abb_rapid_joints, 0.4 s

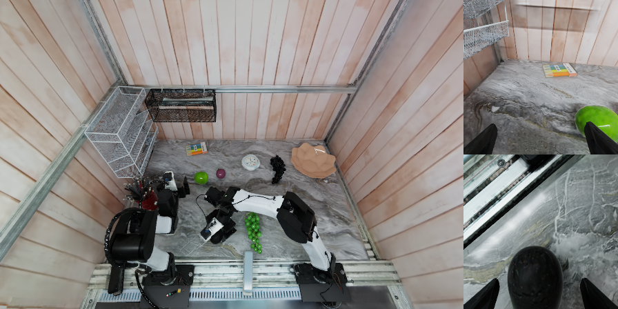R joints 60 125 94 -53 -27 -75, 152 114 46, -34 32 -88, 68 73 0, 85. L joints 0 88 16 62 -6 -3, 380 321 119, 98 9 -20, 10 -99 4, 94. Camera -118 47 909, 64 0 -77, -1 -100 -1
T_ROB_R: MoveAbsJ [60.1,124.5,94.5,-52.5,-26.9,-75.1], vmax, fine, tool0;
T_ROB_R: g_MoveTo 84.8;
T_ROB_L: MoveAbsJ [0.2,88.3,15.7,61.5,-5.6,-3.3], vmax, fine, tool0;
T_ROB_L: g_MoveTo 94.2;

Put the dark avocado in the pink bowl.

T_ROB_R: MoveAbsJ [60.3,124.9,92.4,-50.5,-27.5,-74.8], vmax, fine, tool0;
T_ROB_R: g_MoveTo 79.2;
